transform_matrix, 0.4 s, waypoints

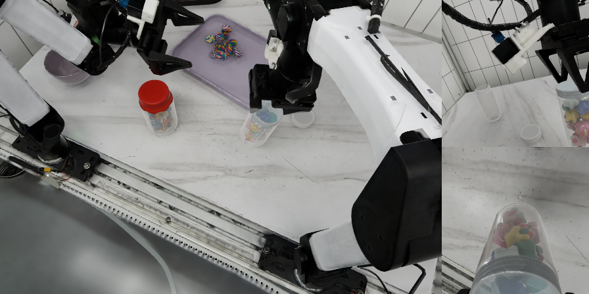R 214 -112 172, 2 19 -98, 45 -88 -15, 61. L 263 76 216, 17 -98 8, -94 -18 -28, 88. Camera -134 -173 681, 41 19 -89, 42 -91 0
right matrix: 0.892 0.452 0.023 0.214 0.440 -0.879 0.185 -0.112 0.104 -0.155 -0.982 0.172; gripper: 0.061
left matrix: -0.289 -0.943 0.166 0.263 0.025 -0.181 -0.983 0.076 0.957 -0.280 0.076 0.216; gripper: 0.088

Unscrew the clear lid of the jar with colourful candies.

right matrix: 0.898 0.428 0.099 0.268 0.277 -0.728 0.627 -0.051 0.340 -0.535 -0.773 0.286; gripper: 0.050
left matrix: -0.289 -0.943 0.165 0.263 0.026 -0.180 -0.983 0.076 0.957 -0.280 0.076 0.216
